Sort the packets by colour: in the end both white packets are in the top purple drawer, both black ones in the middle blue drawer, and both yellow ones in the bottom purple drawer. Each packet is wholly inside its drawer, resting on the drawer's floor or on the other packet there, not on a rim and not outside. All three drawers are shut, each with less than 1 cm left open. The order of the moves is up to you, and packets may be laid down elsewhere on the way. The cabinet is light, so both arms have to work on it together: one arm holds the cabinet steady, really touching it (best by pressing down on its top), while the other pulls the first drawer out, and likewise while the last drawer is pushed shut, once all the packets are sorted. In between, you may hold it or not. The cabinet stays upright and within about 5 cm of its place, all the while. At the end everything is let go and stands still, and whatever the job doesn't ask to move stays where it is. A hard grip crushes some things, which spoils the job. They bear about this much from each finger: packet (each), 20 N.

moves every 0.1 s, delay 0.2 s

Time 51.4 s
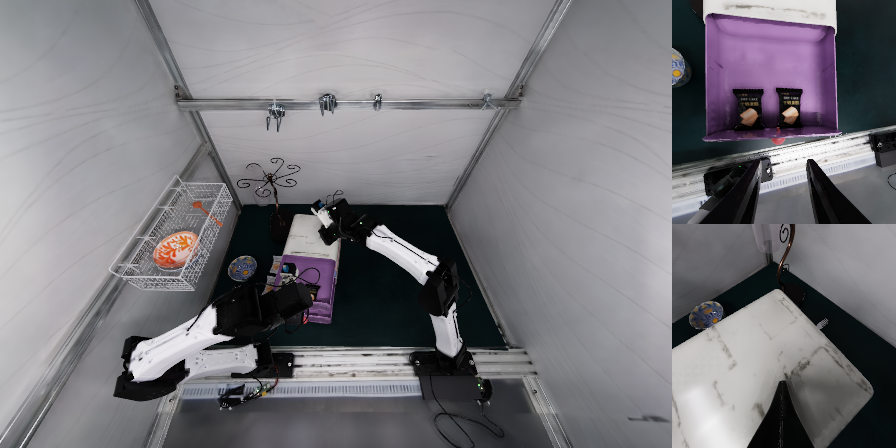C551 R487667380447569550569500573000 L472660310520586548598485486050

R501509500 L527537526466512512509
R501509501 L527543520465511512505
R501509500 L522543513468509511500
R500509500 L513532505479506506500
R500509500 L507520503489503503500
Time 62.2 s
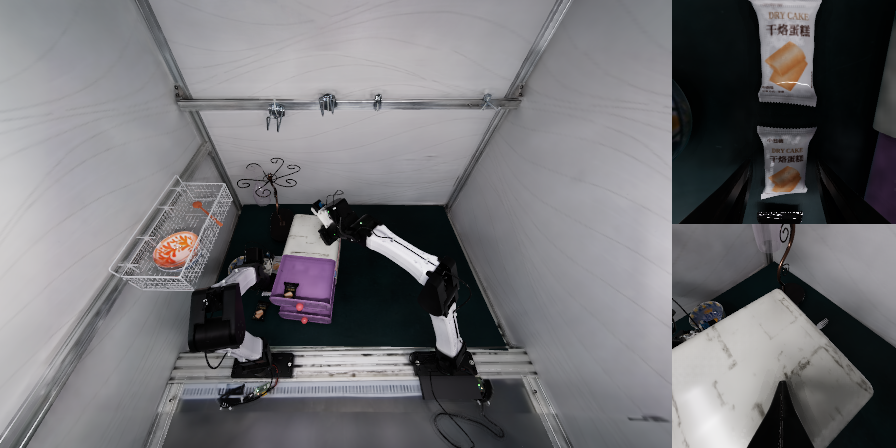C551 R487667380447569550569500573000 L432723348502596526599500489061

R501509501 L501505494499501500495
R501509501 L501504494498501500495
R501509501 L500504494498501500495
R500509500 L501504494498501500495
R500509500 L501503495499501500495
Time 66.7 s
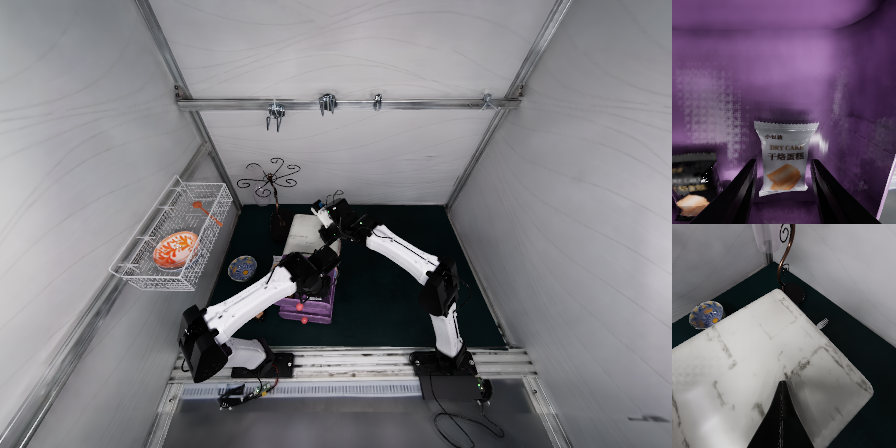C551 R487667380447569550569500573000 L484684328503597525599500486053

R501509501 L483473497509501498500
R500509500 L473464492510503498500
R500509500 L455469487498503506507
R500509500 L441479486485503515507
R500509500 L442491490475502519500
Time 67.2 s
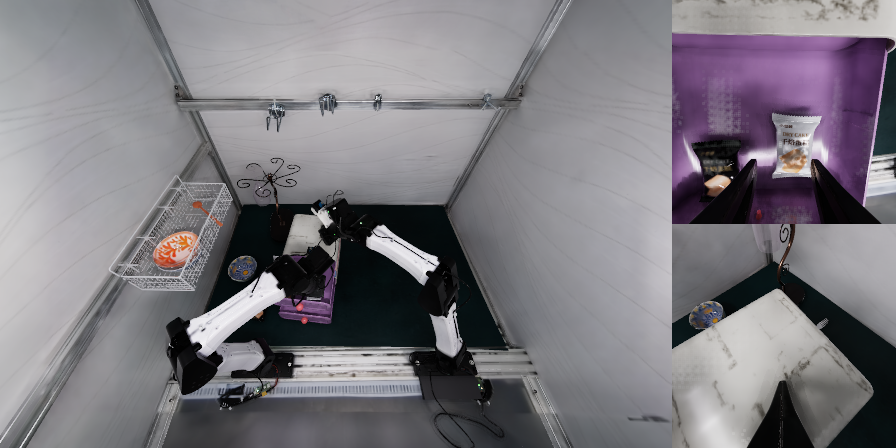C551 R487667380447569550569500573000 L477675327506594534599498487056

R500509500 L451502489470504518500
R500509500 L471509490476505512500
R501509501 L486511493485504506500
R501509501 L496505494492504501500
R500509501 L499502495495503500500
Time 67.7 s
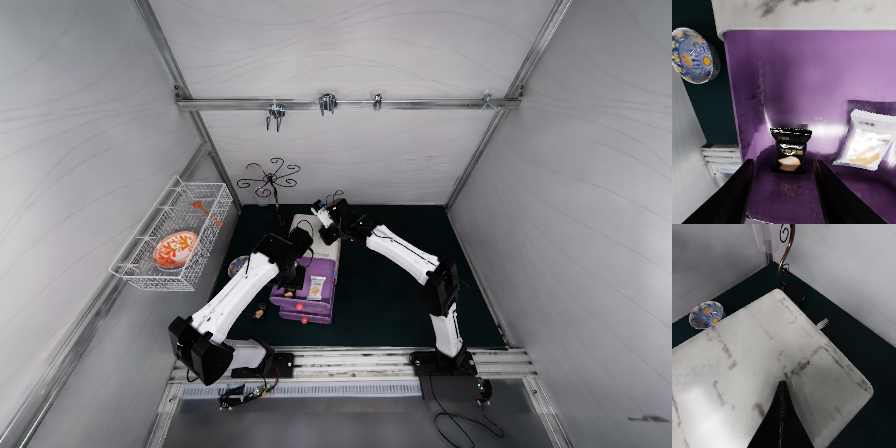C551 R487667380447569550569500573000 L460675329486598511598515491059

R500509500 L499502495496502500500
R500509500 L500502495496502500500
R500509500 L500501495496502500500
R500509500 L500501495496502500500
R501509501 L500501495497502500500
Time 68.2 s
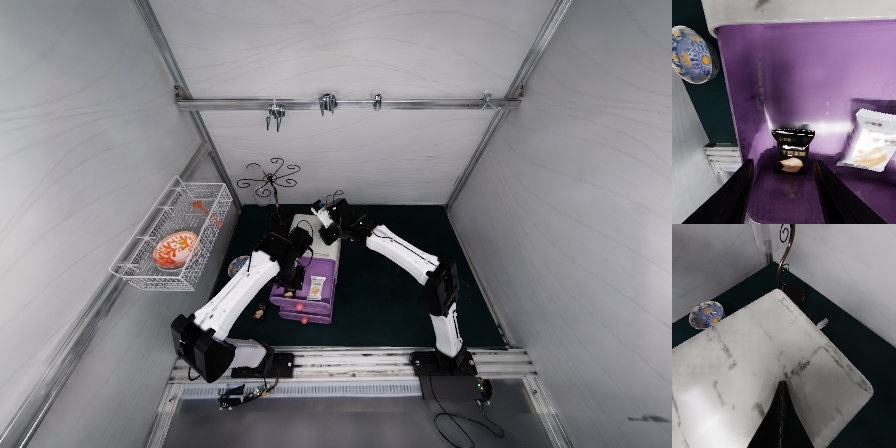C551 R487667380447569550569500573000 L460675329486598510598515489059

R501509501 L500500496
R500509500 L499500498
R500509500
R500509500
R500509501
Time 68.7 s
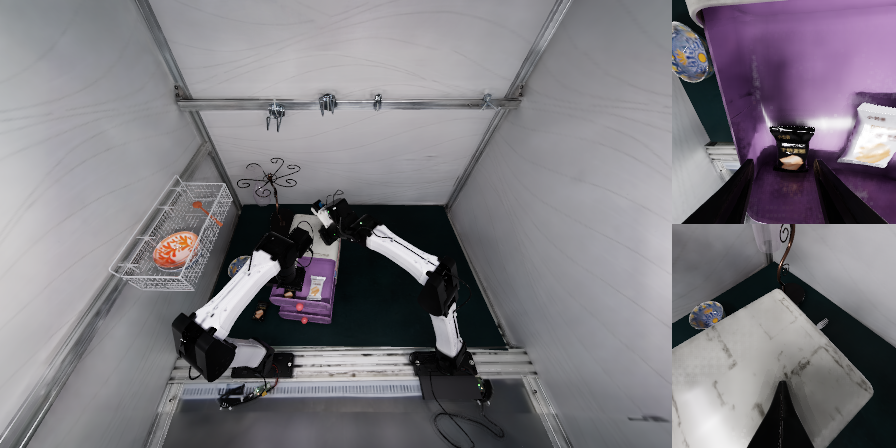C551 R487667380447569550569500573000 L460675328486599508598515487059

R500509500
R500509500 L507503501500499492500
R500509501 L513506503501498485500
R501509501 L512516502501497484500
R501509501 L510522503503497485500
R500509500 L505521501502498491495
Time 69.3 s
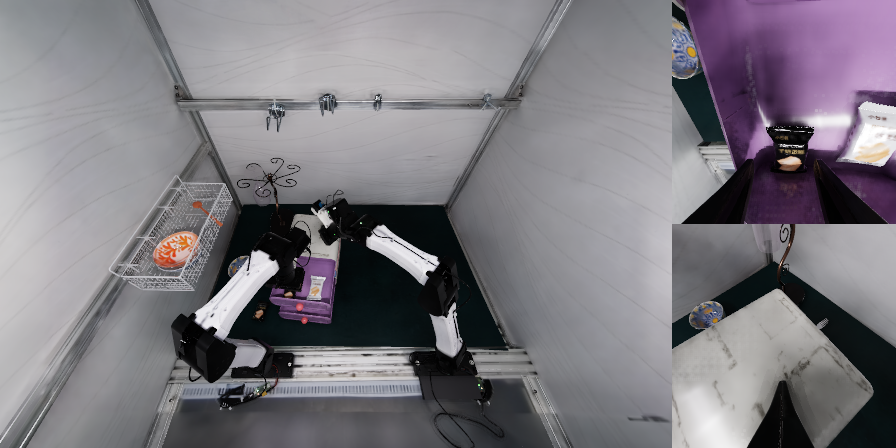C551 R487667380447569550569500573000 L461678327494600505599507490059

R500509500 L502516500502499496495
R500509500 L503507503503500498495
R501509501 L503502504503501498495
R501509501 L503499505504501498495
R500509500 L503498504503501498495
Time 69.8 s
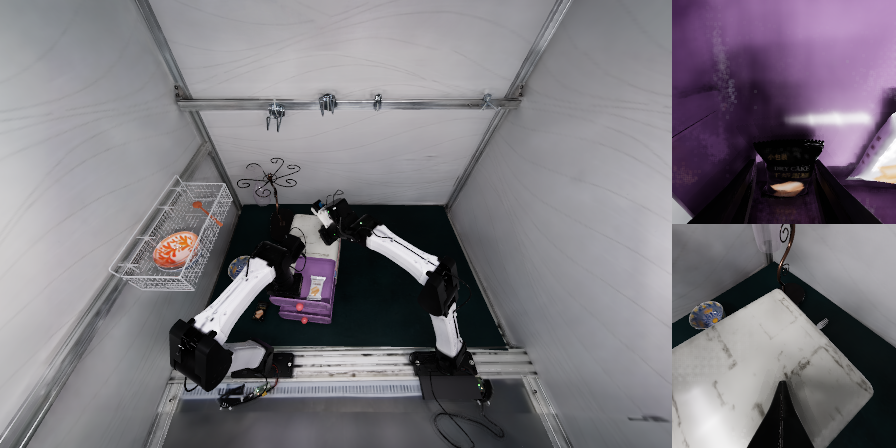C551 R487667380447569550569500573000 L461685325498600502600502492052

R500509500 L502498504503500499495
R500509500 L502498503503500499495
R500509501 L502499503503500499495
R500509500 L501499502502500499495
R500509500 L501500501501500500495
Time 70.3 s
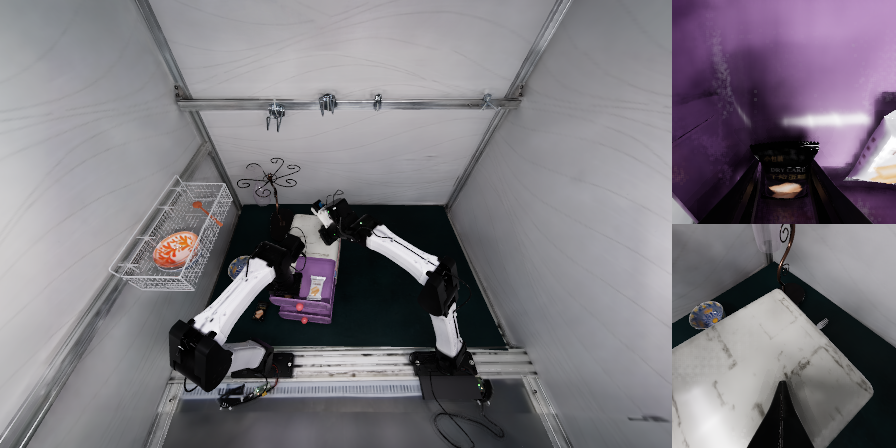C551 R487667380447569550569500573000 L461684326500600505600501491043

R500509500 L500501500500500500495
R501509501 L500501500500500500495
R501509501 L500501500500500500495
R500509500 L500500500500500501495
R500509500 L500500500500500500495
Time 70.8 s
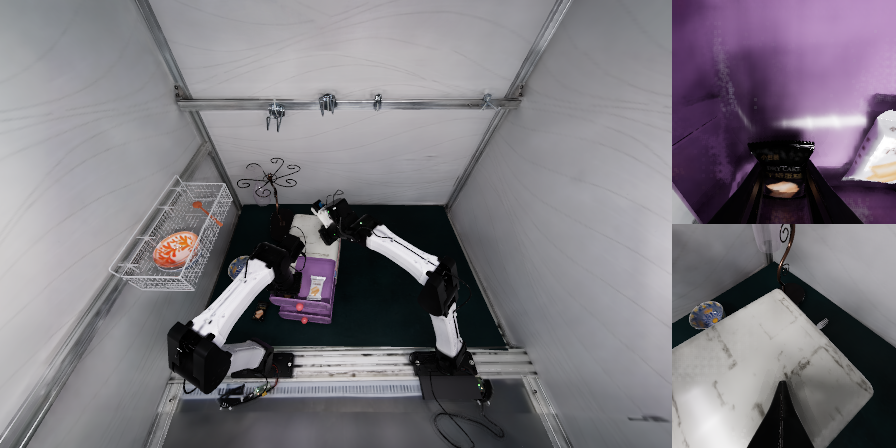C551 R487667380447569550569500573000 L461684326500600506600500491037

R500509500 L500494502501500500495
R501509501 L500489504502500499507
R501509501 L505474519509502496500
R500509500 L510460533516503494500
R500509500 L509448551522503492500
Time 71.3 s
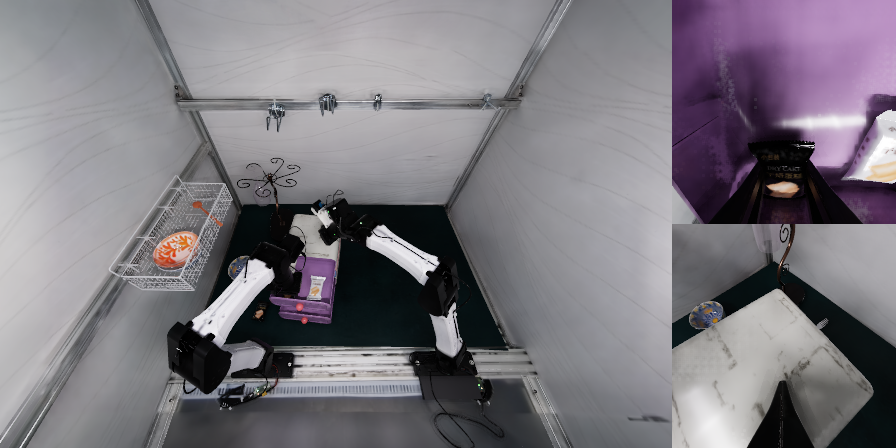C551 R487667380447569550569500573000 L462683327501600508600500491036

R500509500 L506444561525503492500
R501509501 L494451561523503495500
R500509500 L486458555521504498500
R500509501 L468473539519504503500
R500509500 L455482529518504506500
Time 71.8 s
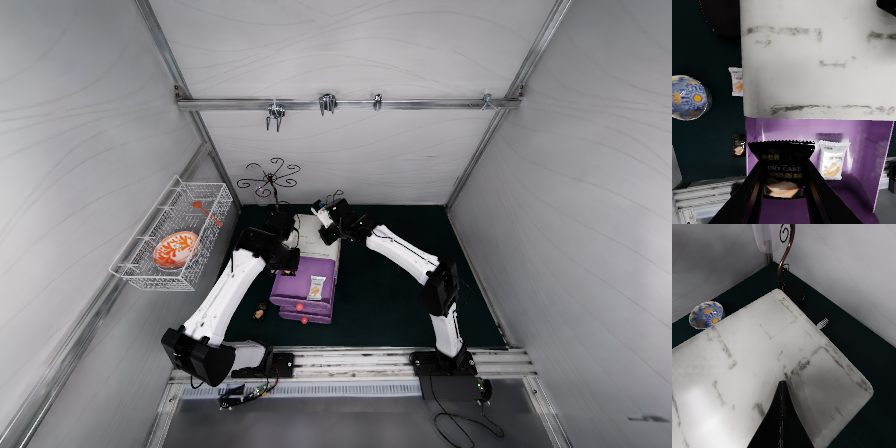C551 R487667380447569550569500573000 L461664346509593535599495490036

R501509501 L442501515515503510500
R500509500 L436515505512504513500
R500509500 L447536501505505512500
R500509500 L458549504501506510500
R501509501 L477563510494506504500
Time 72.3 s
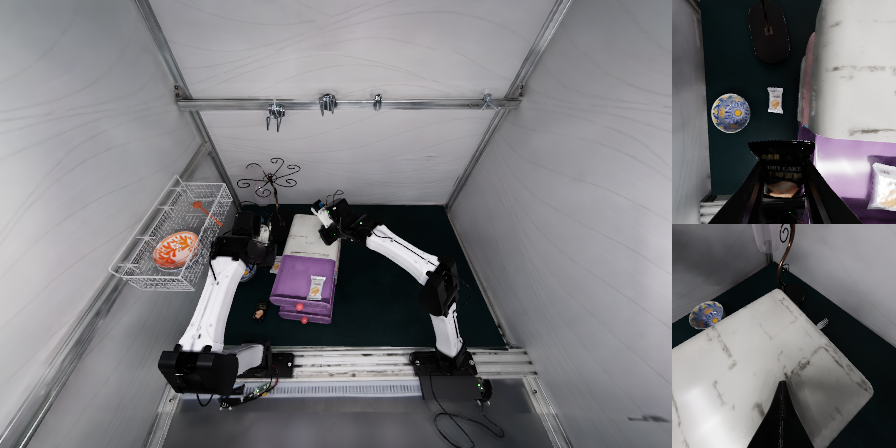C551 R487667380447569550569500573000 L437669348497589545600507494036

R501509501 L487569514490504500500
R500509500 L496573517485503497500
R500509500 L500576516482502496500
R500509500 L501567514484502496500
R500509501 L502558513486501497500
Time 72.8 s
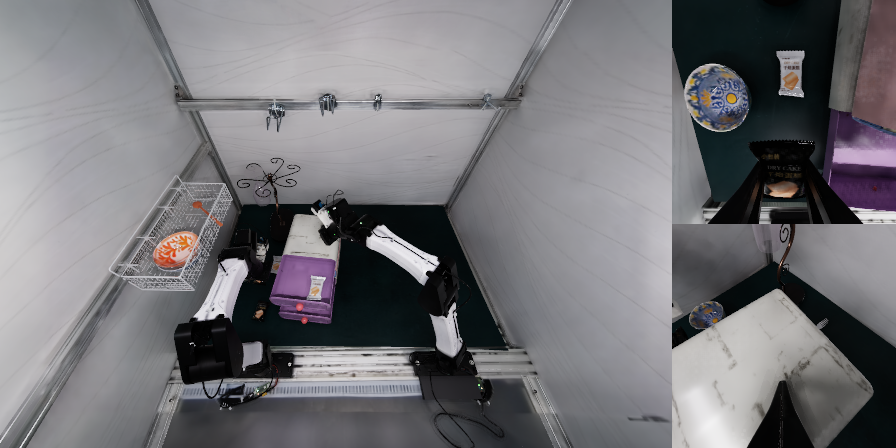C551 R487667380447569550569500573000 L431700347497598522599506489036

R500509500 L502544511493501497500
R500509500 L502535510497501498500
R500509501 L502524505499501498500
R501509501 L503519500498501498500
R501509501 L503512499
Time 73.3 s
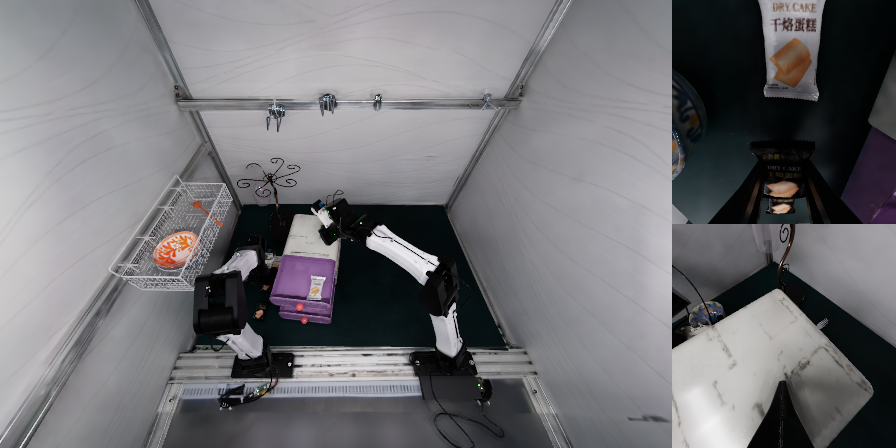C551 R487667380447569550569500573000 L431719349499600507599502488036

R500509500 L503508499
R500509500 L503505501499501498531
R500509500 L503505501499501498531
R500509500 L503505501499501498518
R500509500 L503504502
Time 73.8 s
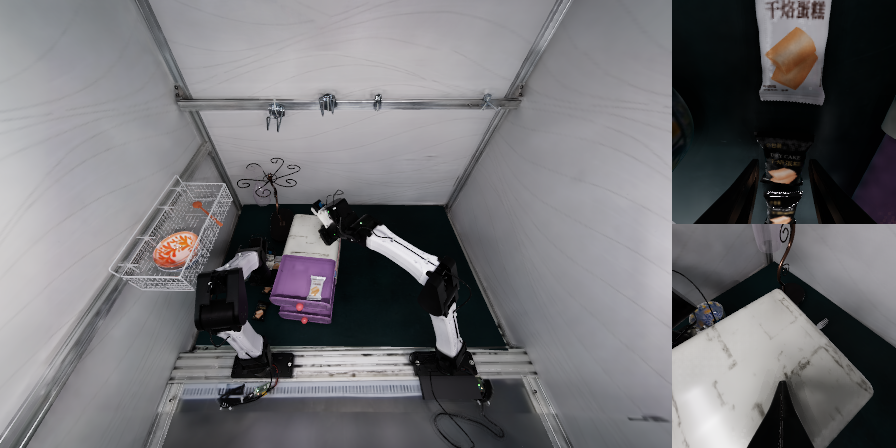C551 R487667380447569550569500573000 L431721349499600506599502488066

R501509501 L500497506505501500500
R501509501 L498488511510501502500
R500509501 L492471516520500506500
R500509500 L487454521528499509500
R500509500 L484443529528498511500
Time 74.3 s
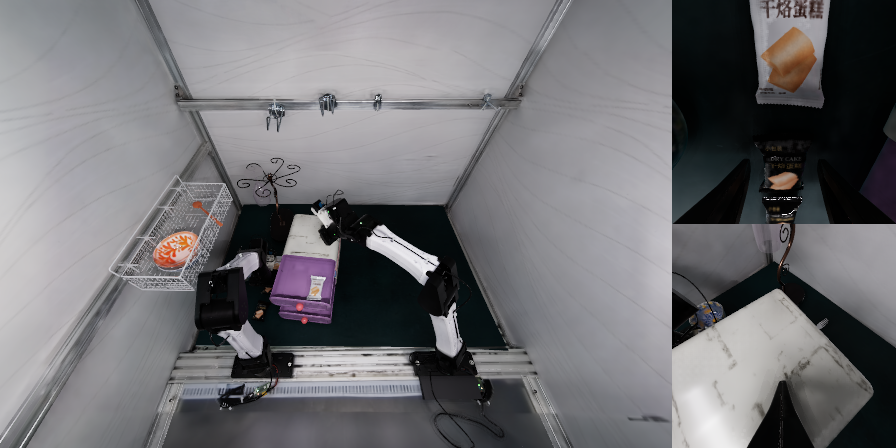C551 R487667380447569550569500573000 L431720349499599511599502488066

R500509500 L481440536525498511500
R500509500 L486454545519498507500
R500509501 L492464552517500502500
R500509501 L502488552515501497500
R501509501 L510511549513503493500
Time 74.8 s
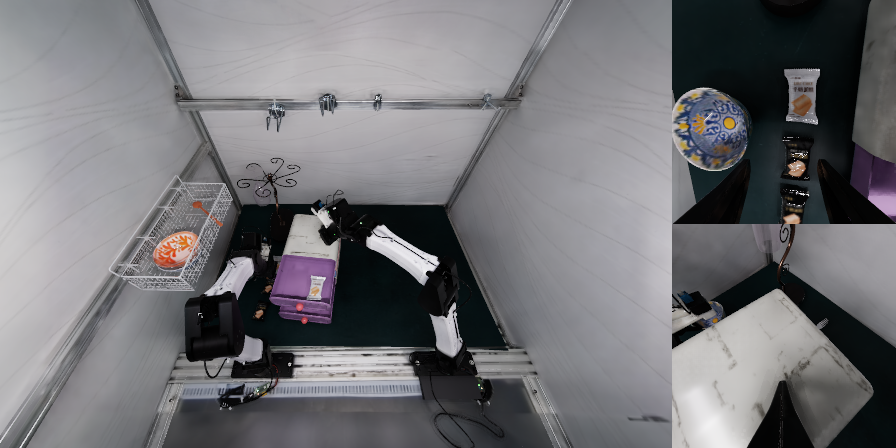C551 R487667380447569550569500573000 L428703361491592538599514491066

R500509500 L517533533501502490500
R500509500 L521542521492501488500
R500509500 L520529518487500491500
R501509501 L518509522486499494500
R501509501 L511496524492499497500
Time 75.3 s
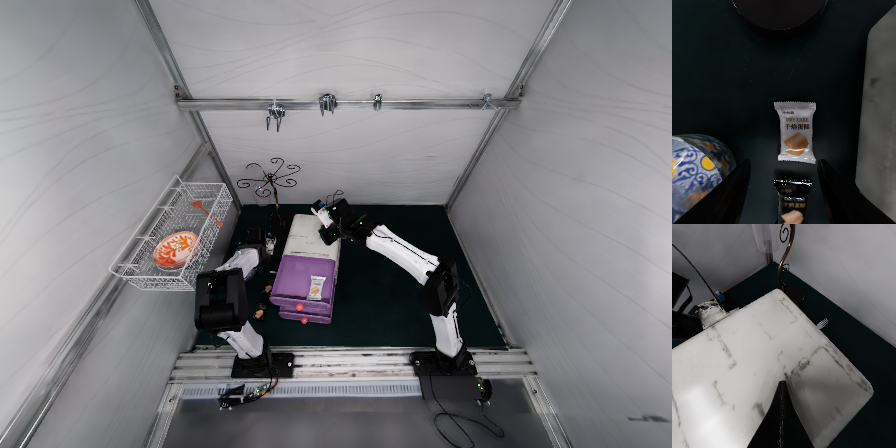C551 R487667380447569550569500573000 L432717370501595532599503488066

R500509500 L506497519496498498500
R500509500 L502503505496498499500
R500509500 L501503500496498499500
R501509501
R500509501 L500496504
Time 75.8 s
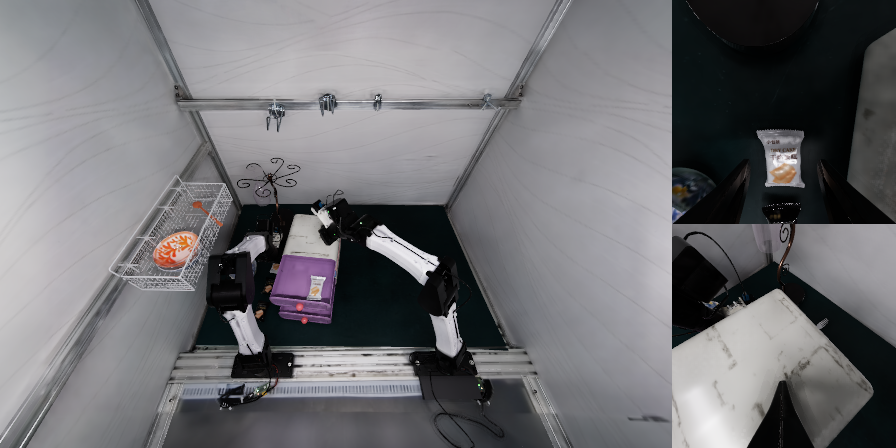C551 R487667380447569550569500573000 L435718376503597525599501486066

R500509500 L500496505
R500509500 L500497504
R500509500 L500497504
R500509501 L500499502
R500509501
